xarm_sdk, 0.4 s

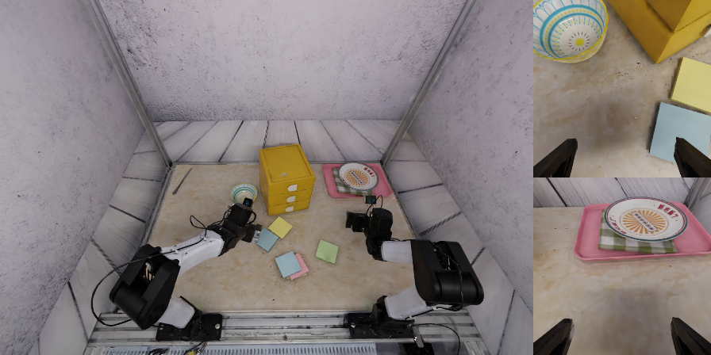R 383 -329 76, 87 -6 -50, -6 -100 1, 87. L 328 135 82, 62 -19 -76, -33 -94 -3, 87. Camera -124 61 884, 66 -1 -75, -1 -100 0
right.set_servo_cartesian([383.0, -328.7, 75.8, 179.3, -60.1, -3.1])
right.set_gripper_position(850)
left.set_servo_cartesian([328.3, 135.4, 81.7, -177.8, -40.2, -20.6])
left.set_gripper_position(850)

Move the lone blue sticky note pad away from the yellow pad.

left.set_servo_cartesian([298.8, 73.7, 77.0, -179.0, -20.5, -31.9])
